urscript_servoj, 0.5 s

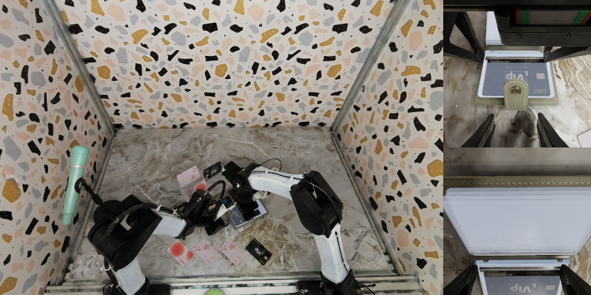R joints 41 123 86 -54 -1 107, 295 -51 17, 0 0 -100, -91 -41 0, 91. L joints -39 99 33 19 19 18, 253 28 25, 30 -66 -69, -90 -43 1, 44. Camera -129 60 893, 65 -3 -76, -3 -100 2
servoj([0.7179, 2.1422, 1.4942, -0.9381, -0.0176, 1.8596]) # right
rq_move(3) # right
servoj([-0.6772, 1.7277, 0.5717, 0.3278, 0.3238, 0.3056]) # left
rq_move(133) # left

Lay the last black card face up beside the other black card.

servoj([0.7240, 2.1376, 1.4826, -0.9423, -0.0209, 1.8536]) # right
rq_move(0) # right
servoj([-0.6769, 1.7263, 0.5768, 0.3247, 0.3253, 0.3061]) # left
rq_move(131) # left
